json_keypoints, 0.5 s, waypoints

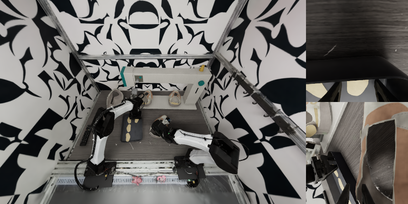R 254 -79 88, 65 30 -69, -50 -51 -70, 17. L 363 75 16, 1 -1 -100, -6 -100 1, 51. Camera -71 -41 802, 62 -5 -78, -7 -100 1
{"right": {"points": [175.2, -115.6, 171.1, 262.9, -69.7, 100.8, 244.6, -88.4, 75.2]}, "left": {"points": [362.3, 75.7, 135.9, 361.4, 39.4, 16.1, 365.5, 110.2, 15.6]}}

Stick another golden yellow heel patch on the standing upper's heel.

{"right": {"points": [178.2, -117.4, 168.3, 268.9, -77.4, 98.3, 249.2, -95.4, 72.3]}, "left": {"points": [363.2, 77.1, 124.9, 360.9, 49.7, 4.8, 364.6, 105.2, 5.0]}}
